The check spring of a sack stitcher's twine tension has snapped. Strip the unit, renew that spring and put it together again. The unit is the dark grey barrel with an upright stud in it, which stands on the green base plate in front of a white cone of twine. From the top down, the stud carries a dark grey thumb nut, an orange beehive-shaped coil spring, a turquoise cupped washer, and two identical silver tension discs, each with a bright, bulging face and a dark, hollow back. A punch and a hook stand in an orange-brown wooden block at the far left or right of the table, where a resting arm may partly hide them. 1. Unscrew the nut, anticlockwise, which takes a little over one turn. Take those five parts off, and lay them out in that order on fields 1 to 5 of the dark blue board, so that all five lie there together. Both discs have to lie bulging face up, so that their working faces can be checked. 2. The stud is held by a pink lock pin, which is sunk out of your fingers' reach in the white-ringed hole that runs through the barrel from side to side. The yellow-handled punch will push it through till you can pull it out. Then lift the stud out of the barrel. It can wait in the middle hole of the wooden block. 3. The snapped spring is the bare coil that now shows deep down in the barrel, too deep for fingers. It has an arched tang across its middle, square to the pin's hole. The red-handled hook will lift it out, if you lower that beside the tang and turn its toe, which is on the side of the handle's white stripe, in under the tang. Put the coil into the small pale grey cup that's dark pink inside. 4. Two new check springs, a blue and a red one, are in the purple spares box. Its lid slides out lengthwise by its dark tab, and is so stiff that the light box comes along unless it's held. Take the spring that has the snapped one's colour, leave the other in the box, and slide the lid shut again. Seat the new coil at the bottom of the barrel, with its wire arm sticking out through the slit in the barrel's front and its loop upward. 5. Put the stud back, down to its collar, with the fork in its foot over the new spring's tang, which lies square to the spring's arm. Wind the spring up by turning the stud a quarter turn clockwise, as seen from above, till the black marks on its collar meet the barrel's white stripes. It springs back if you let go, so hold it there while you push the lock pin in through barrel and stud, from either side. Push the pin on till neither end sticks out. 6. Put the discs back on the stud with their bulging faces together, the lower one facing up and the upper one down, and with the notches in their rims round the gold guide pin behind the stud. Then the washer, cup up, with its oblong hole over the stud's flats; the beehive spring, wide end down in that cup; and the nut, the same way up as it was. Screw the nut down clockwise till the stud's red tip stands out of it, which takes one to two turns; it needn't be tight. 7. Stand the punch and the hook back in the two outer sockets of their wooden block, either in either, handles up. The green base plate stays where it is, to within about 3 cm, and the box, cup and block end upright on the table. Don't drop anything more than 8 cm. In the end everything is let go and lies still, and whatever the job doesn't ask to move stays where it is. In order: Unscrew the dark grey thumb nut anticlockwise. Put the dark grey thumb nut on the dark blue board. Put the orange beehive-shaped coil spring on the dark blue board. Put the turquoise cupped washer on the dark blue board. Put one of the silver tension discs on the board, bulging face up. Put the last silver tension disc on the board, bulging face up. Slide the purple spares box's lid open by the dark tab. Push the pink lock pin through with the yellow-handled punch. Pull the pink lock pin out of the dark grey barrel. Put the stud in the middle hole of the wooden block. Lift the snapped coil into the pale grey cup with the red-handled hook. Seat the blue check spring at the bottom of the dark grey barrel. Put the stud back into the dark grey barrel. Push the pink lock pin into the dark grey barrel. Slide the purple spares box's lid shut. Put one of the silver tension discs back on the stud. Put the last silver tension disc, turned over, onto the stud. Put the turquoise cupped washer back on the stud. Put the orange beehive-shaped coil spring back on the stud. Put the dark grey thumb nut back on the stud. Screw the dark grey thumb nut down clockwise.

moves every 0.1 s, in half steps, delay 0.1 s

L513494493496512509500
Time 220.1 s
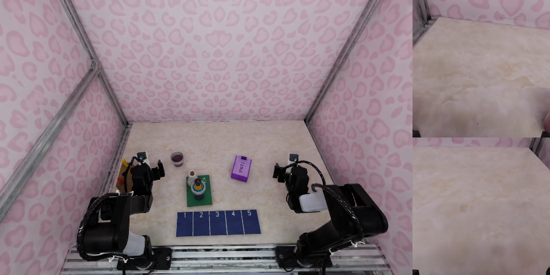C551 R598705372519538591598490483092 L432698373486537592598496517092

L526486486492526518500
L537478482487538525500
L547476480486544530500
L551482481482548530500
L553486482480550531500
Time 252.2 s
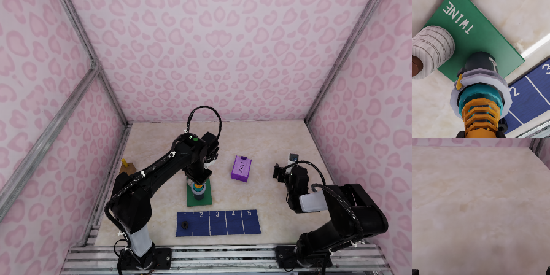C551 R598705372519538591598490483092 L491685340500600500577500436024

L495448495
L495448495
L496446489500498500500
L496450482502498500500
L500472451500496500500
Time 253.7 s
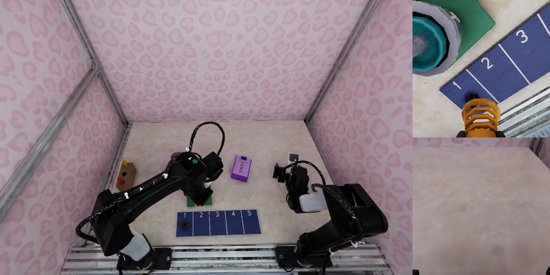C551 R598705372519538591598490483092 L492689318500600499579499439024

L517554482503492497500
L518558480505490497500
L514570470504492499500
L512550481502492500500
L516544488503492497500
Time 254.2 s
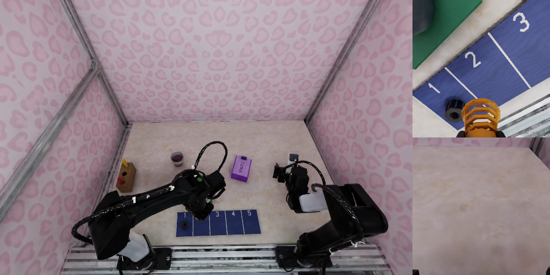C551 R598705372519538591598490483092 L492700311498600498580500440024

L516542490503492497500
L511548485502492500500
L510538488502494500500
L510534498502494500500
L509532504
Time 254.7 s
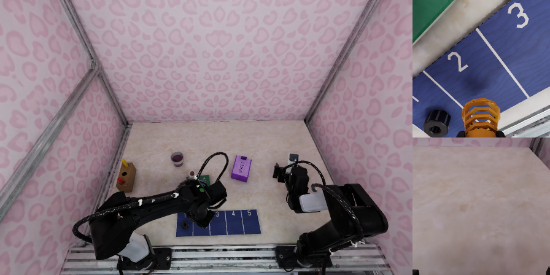C551 R598705372519538591598490483092 L494708307500600499582499442024

L507534505
L505532503
L502528502
L502526502
L500528500
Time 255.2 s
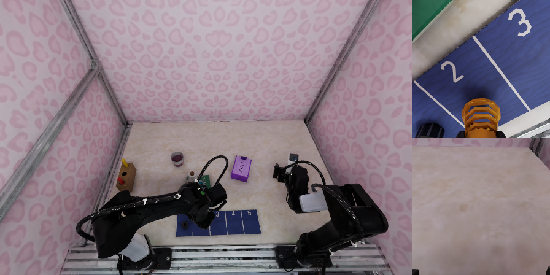C551 R598705372519538591598490483092 L494712308501600500582499443024

L498530498
L498524498
L498518500
L498512500
L496512501
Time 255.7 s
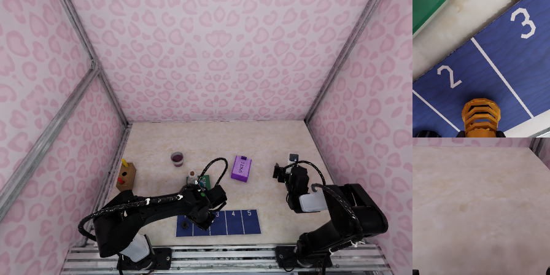C551 R598705372519538591598490483092 L495714308502600500582499443024

L496512499
L496512499
L496510499
L498506500
hold
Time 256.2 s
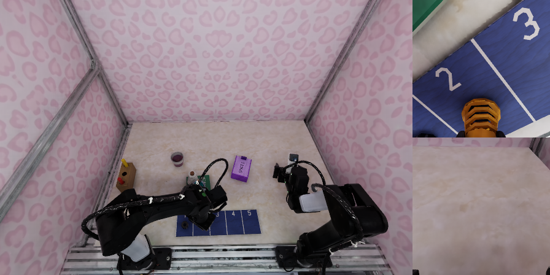C551 R598705372519538591598490483092 L495715307500600499582499443024

hold
hold
hold
L498500502502500500515
L498500502502500500515
L498500500500500500510
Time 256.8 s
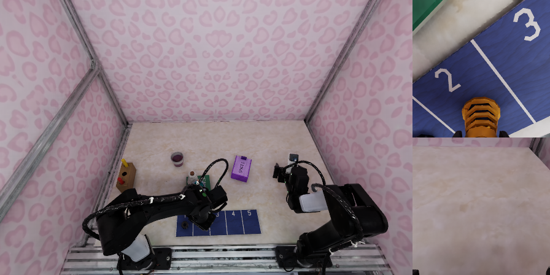C551 R598705372519538591598490483092 L495716307500600499583500444038

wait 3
L498476500
L498452500
L497426515500498500500
L500406531502496498500
L494394548502494498511
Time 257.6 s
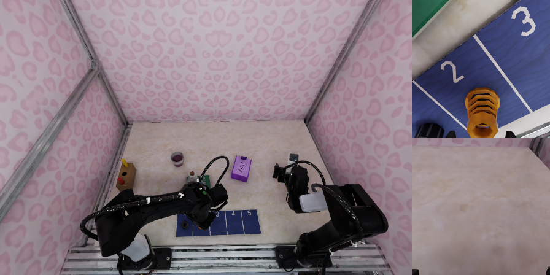C551 R598705372519538591598490483092 L496708309500600500583500444038

L482392559500492502511
L477386564499492504513
L474384567497492505508
L472392569493492508505
L468400570492492510500
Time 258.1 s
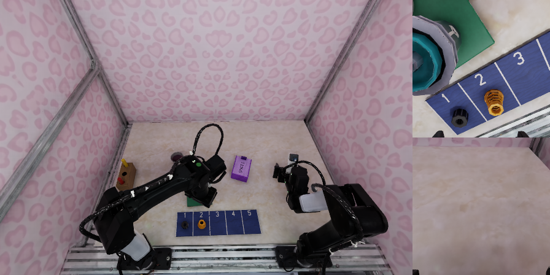C551 R598705372519538591598490483092 L496688324504600503588498452056

L471436553492496510500
L472468533492498510500
L475492516490502508500
L483496516493502506500
L492492520
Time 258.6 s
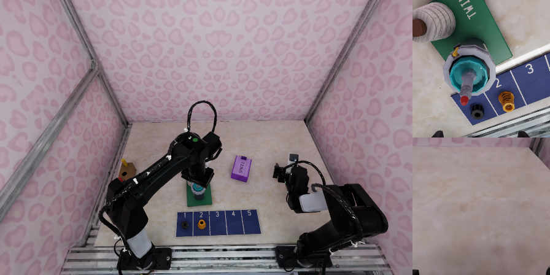C551 R598705372519538591598490483092 L492678335500600500590500457057

L496490519498500500500
L496490519
L496492521
L494492520498498500500
L497492515
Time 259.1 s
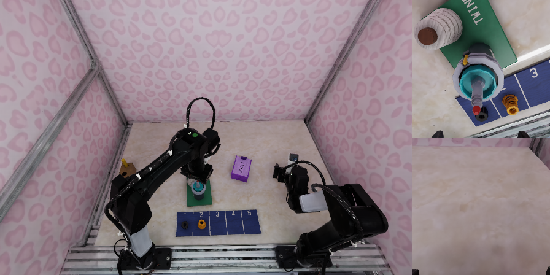C551 R598705372519538591598490483092 L491678339499600500591501458057

L498492509
L497494503
L498494502
L498494502
L498494502
L499494504
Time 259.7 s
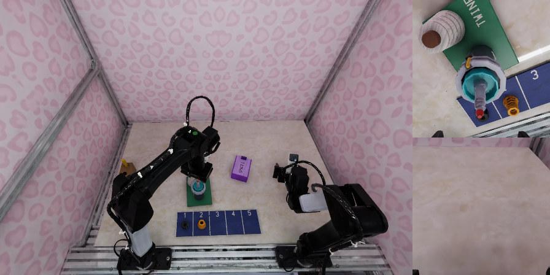C551 R598705372519538591598490483092 L491678340499600500591501459057

L498496502
hold
hold
hold
hold
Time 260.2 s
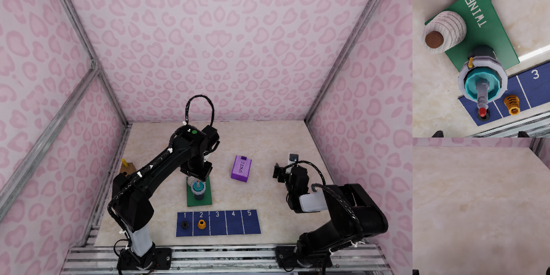C551 R598705372519538591598490483092 L491677340499600500591501458057

hold
L507522503501500496500
L510542506503502493500
L508560507503502495500
L508558509505500495500
L510538510509500492500
L510530510509500492500
L508524509509500492500
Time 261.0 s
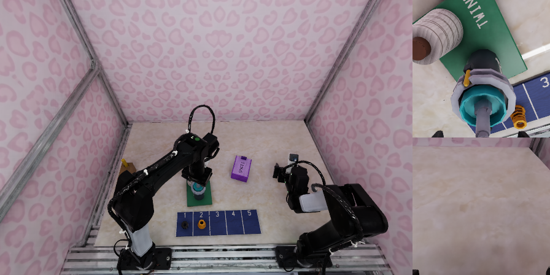C551 R598705372519538591598490483092 L491689340498600498591501458057

L507520505507500492500
L505518503507500494500
L505512503507500494500
L502510502505500495500
L502510500
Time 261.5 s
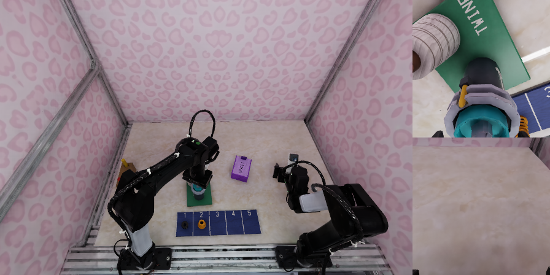C551 R598705372519538591598490483092 L491694340499600499591501458057

L499512496
L499510496503500497500
hold
L502496500503500495500
L502496500
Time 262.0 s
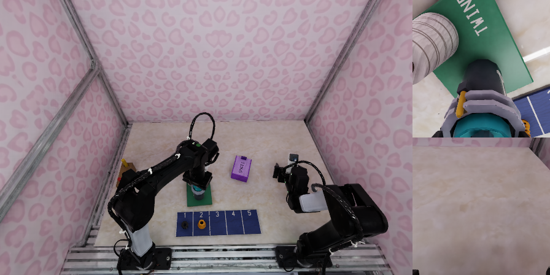C551 R598705372519538591598490483092 L491696340498600498591501458057

L502496500
L502496498
L500496498
L500496500
hold
hold
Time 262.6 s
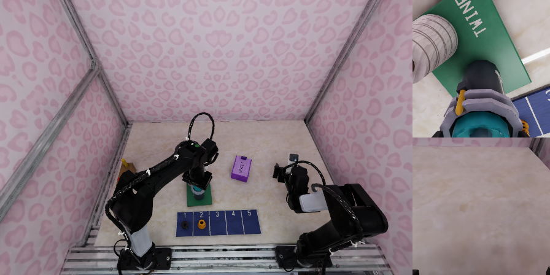C551 R598705372519538591598490483092 L491695340500600499591500458057

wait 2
L500500500500500500495
L500500500500500500495
L500500500500500500490
L500500500500500500490
L500500500500500500490
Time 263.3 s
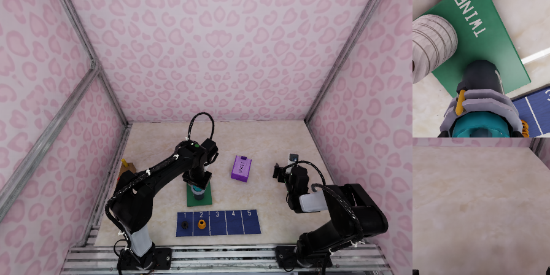C551 R598705372519538591598490483092 L491695340500600499591499458045

L500500500500500500490
L500500500500500500490
L500500500500500500490
L500500500500500500495
L500500500500500500495
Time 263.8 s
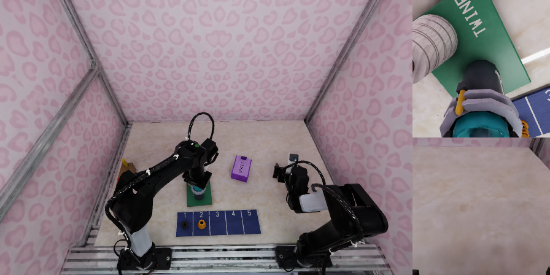C551 R598705372519538591598490483092 L491695340500600499591499458042

L500484498500500502495
L497470495498500502505
L497460495
L499456496
L496454493
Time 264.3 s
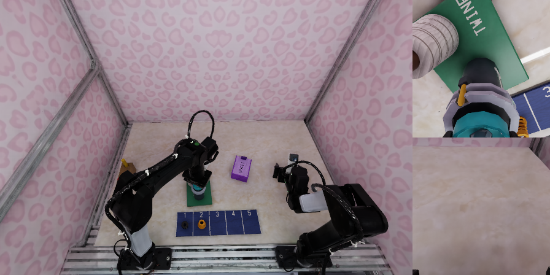C551 R598705372519538591598490483092 L491692340500600499591499458042

L496452491
L496450491
L496446491
L498446490498500502500
L500446492500500502500
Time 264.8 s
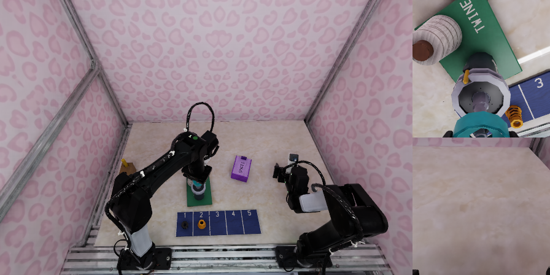C551 R598705372519538591598490483092 L492682341501600500591499458042

L511446473500502500500
L521446455
L531478436498504502500
L540504428
L539530426497500503500
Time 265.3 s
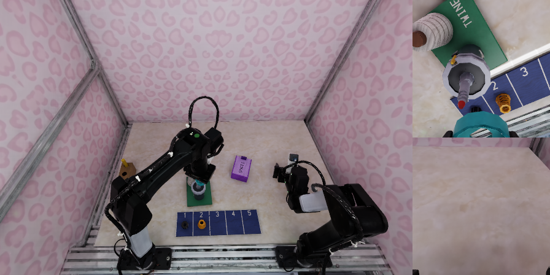C551 R598705372519538591598490483092 L496676335502600501589499454042

L536554441
L538566457500496502500
L537572465
L533548481505496497500
L533548481505496495500
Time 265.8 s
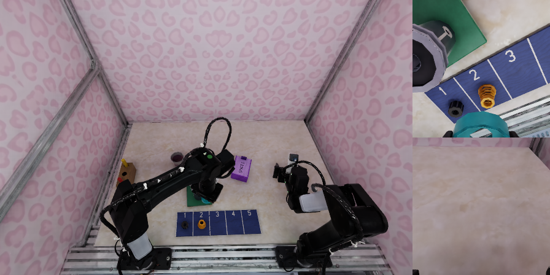C551 R598705372519538591598490483092 L501689321498600497588501452042

L536552478507496494500
L538568467503498495500
L533552474
L534552478503498495500
L538560475
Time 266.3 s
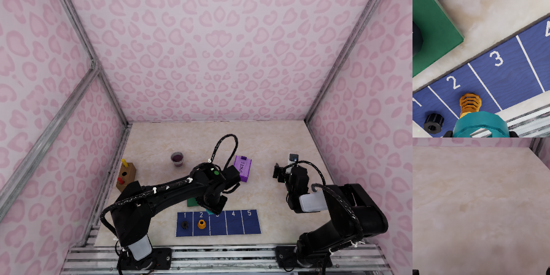C551 R598705372519538591598490483092 L505698316499600499587500451042

L538574467
L536578468
L531574475500496502500
L527562482
L522548487
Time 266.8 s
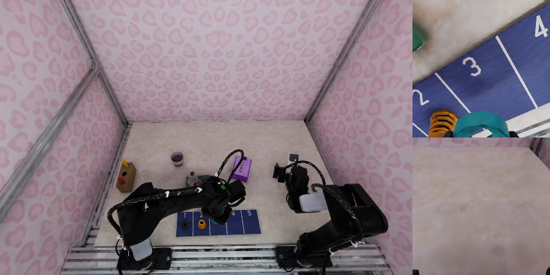C551 R598705372519538591598490483092 L511710310500600499587499450042

L515542493
L509540496502498502500
L505540497
L505540495
L505534495
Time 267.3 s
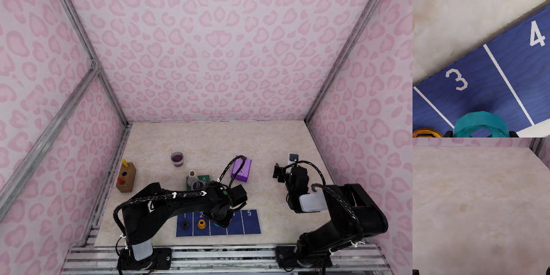C551 R598705372519538591598490483092 L512715309502600500587498450042

L501532494
L499532494499498506500
L496534493497498507500
L496530493497498507500
L494526493497498507500
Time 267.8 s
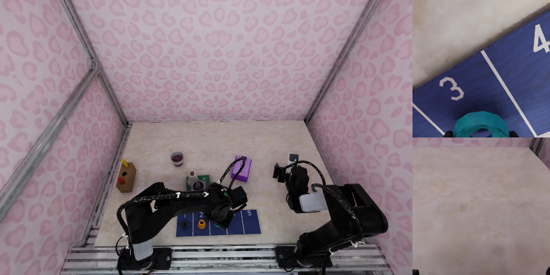C551 R598705372519538591598490483092 L513718309502600500587498451042

L496520493499498506500
L494520493499498506500
L494520493499500506500
L494518493497500507500
L497514495499500506500
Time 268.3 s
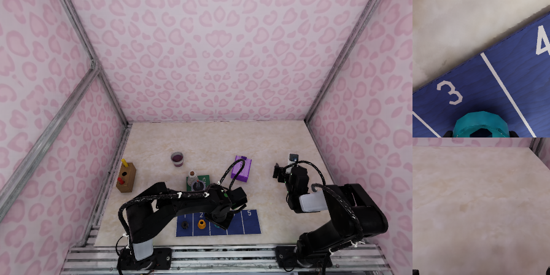C551 R598705372519538591598490483092 L513719309502600500587498451042

L497508497
hold
hold
hold
hold
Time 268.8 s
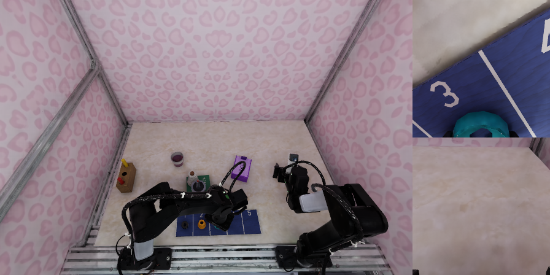C551 R598705372519538591598490483092 L513721308500600499587499451042

hold
L498500502500500500516
L498500500500500500516
L498500500500500500510
hold
hold
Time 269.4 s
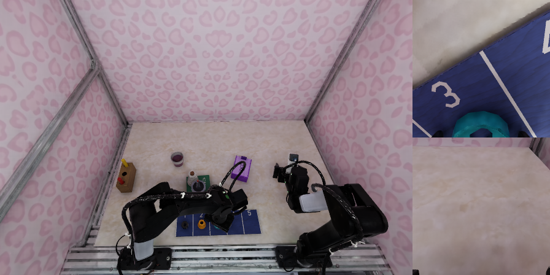C551 R598705372519538591598490483092 L513721309500600499587500451057

hold
L496488499
L493476497498500502500
L496456499
L502436502500500500500
L505414513503500495500
L498402521503498493500
L481394533503498495508
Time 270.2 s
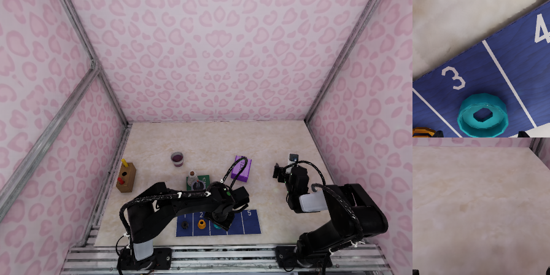C551 R598705372519538591598490483092 L512714309498600499587501451057

L465392545502498498508
L452384551500498500511
L446376555500500502507
L444370553500500502509
L442370552498502502505
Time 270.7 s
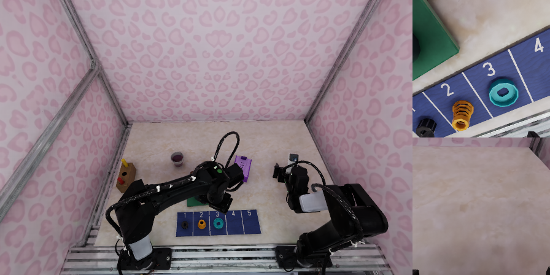C551 R598705372519538591598490483092 L507692321501600501590499456074

L437394548
L438420544497504505500
L442450535495504505500
L458468523495504505500
L470486523495504503500
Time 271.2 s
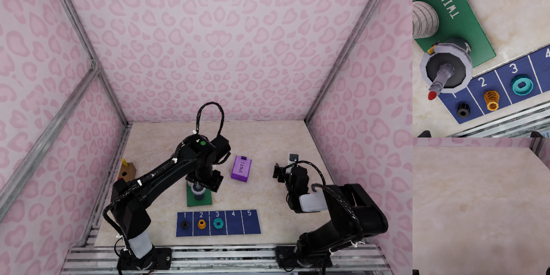C551 R598705372519538591598490483092 L497676332501600501591500459076

L478496523497504503500
L481502525
L485500526
L489498523
L493498522
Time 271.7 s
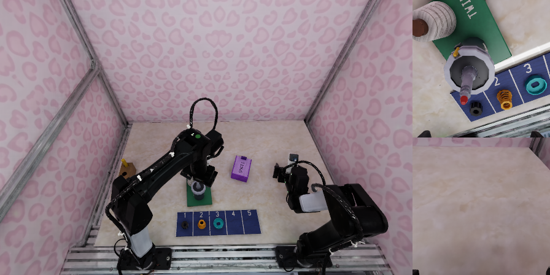C551 R598705372519538591598490483092 L493677336499600499591501459076

L494498522
L494498522
L495496524503500497500
L500496520
L503494516
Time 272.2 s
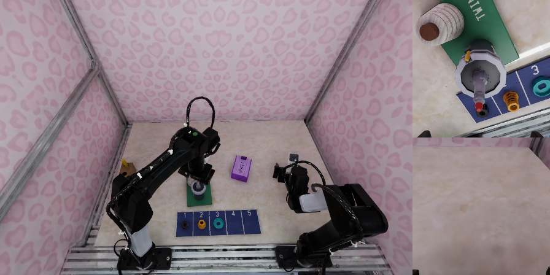C551 R598705372519538591598490483092 L490678338498600498591501459076

L507494513503502495500
L507492513503502495500
L507492513503502495500
L507492513503502495500
L504494509
L503496505
